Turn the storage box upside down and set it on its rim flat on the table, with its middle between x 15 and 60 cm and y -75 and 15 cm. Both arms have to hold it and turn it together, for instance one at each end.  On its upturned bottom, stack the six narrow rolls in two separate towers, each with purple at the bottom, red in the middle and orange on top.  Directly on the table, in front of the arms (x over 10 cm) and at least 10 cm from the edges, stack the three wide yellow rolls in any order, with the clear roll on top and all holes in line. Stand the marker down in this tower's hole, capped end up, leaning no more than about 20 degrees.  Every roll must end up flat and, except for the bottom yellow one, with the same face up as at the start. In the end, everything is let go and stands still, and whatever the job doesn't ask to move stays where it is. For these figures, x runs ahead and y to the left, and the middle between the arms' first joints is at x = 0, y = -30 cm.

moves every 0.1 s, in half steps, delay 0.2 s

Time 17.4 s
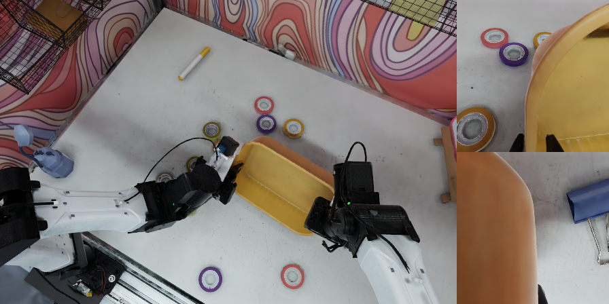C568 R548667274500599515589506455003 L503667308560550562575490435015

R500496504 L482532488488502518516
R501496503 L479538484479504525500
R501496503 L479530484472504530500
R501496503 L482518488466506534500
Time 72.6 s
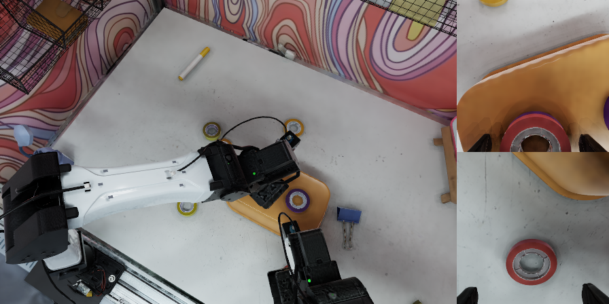C568 R533673245500599511597498523082 L518664298534590529569498427066

L487448495499502506500
L489420496498504504500
L485404494498506504500
L455402498494506506509
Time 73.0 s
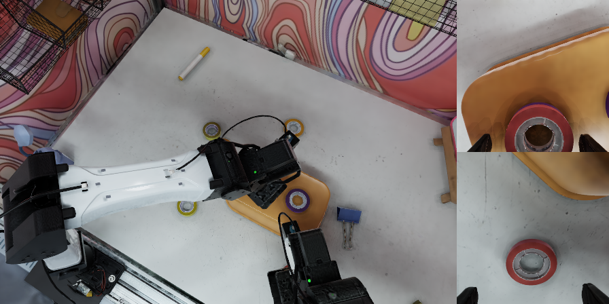C568 R533673245500599511597498523082 L516662298530591528569500427066

L430406503490508510509
L395430513484508516505
L375450530479506523500
L361476534477506526500
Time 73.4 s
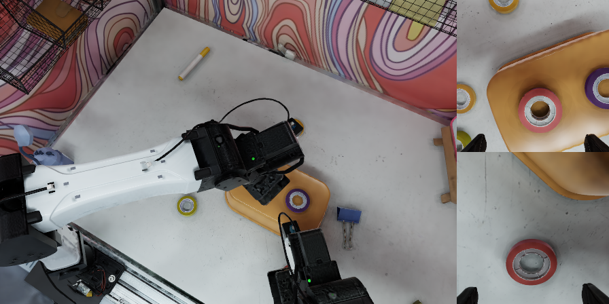C568 R533673245500599511597498523082 L513648298530592527567500426075

L361488529475508525500
L380506533479506518500
L395522538481506515500
L417562528486504508500
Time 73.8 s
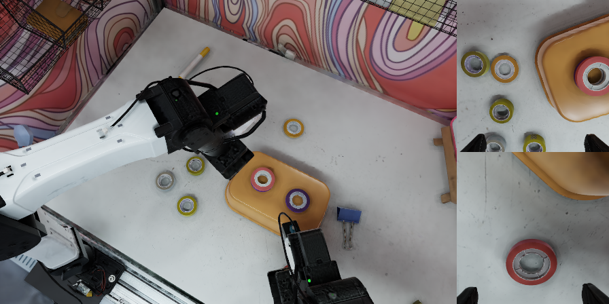C568 R533673245500599511597498523082 L493643308519596520569501427075

L435590519491504504500
L459614500493506501500
L485614499497506496500
L498600499498504495500
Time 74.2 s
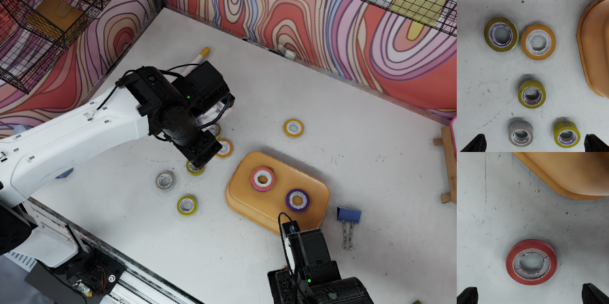C568 R533673245500599511597498523082 L479651313511599513570502429075

L499590497497502496500
L504558502
L504538502
L504518502
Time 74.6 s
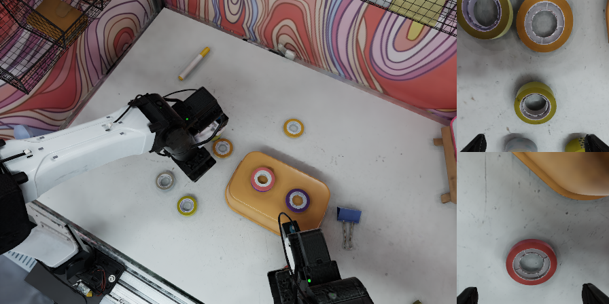C568 R533673245500599511597498523082 L475669311508599511569502427075

L500512500
L497512496494502499500
L494514494493502501500
L494512494493502501500
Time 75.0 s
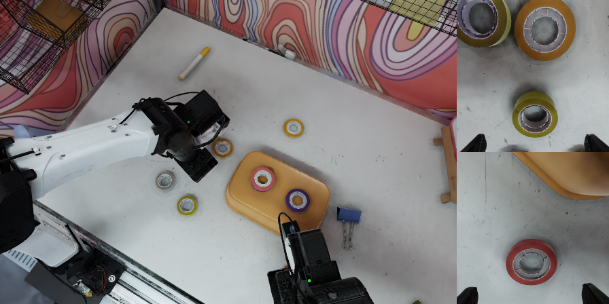C568 R533673245500599511597498523082 L476671312510599512569502427075

L494510494
L497506496
L499502497
hold
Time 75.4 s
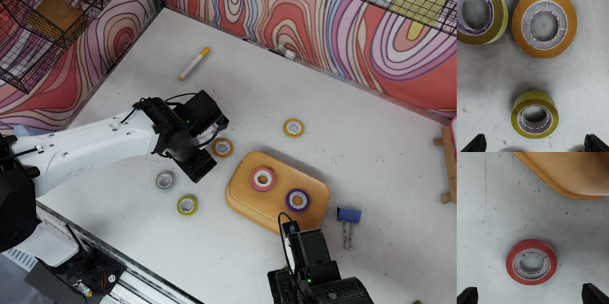C568 R533673245500599511597498523082 L476673311510599510568500427075

hold
hold
R496512511508498502500 L506514506506498494500
R495526522516498504500 L511528513511498488500
R497538519518500505500 L510538510511498488500
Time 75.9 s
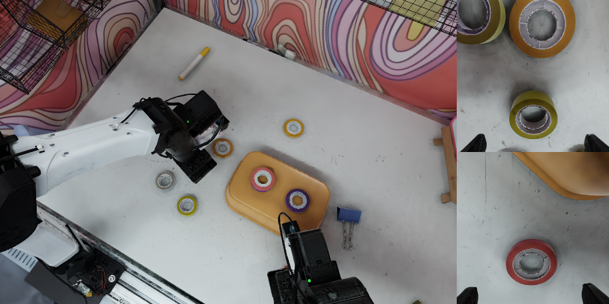C568 R533673245500599511597498523082 L476673311510599509568500426075

R499538515518498505500 L511534513514498487500
R499528515516498504500 L513522514513500489500
R498518517514498503500 L511518513510500490500
R497510519513498505500 L511506513509500491500
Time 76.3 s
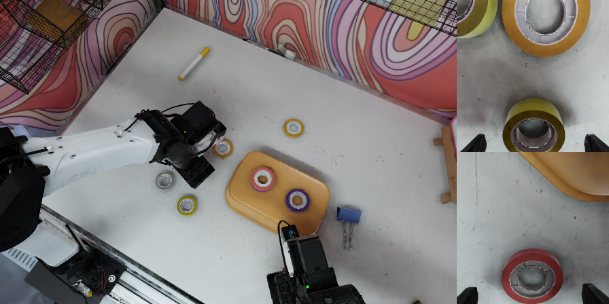C568 R534679245499599515597498523082 L474680310512599510568499427075

R498506517511498504500 L511504513508500493500
R499506511510498503500 L509500509507500495500
R498504508507498504500 L507500508506500494500
R499504506505500503500 L504500505505500496500
